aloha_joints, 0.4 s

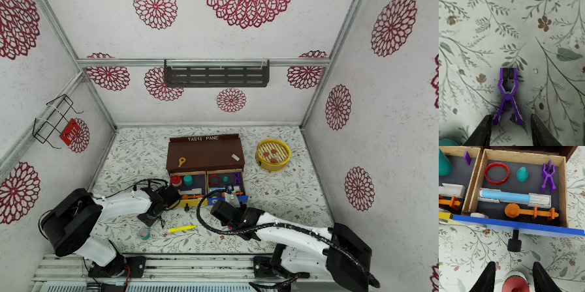R joints 60 66 35 -32 28 42, 195 -120 102, 63 13 -76, 20 -98 0, 39. L joints -42 91 40 -45 -27 -103, 203 225 21, 25 39 -88, 86 -52 1, 43. Camera -139 -87 894, 64 1 -77, 0 -100 -1
[-0.728, 1.589, 0.697, -0.783, -0.476, -1.795, 0.46, 1.054, 1.145, 0.610, -0.566, 0.487, 0.738, 0.42]

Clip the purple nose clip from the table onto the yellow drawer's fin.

[-0.717, 1.594, 0.678, -0.759, -0.476, -1.786, 0.47, 1.054, 1.145, 0.610, -0.566, 0.487, 0.738, 0.43]
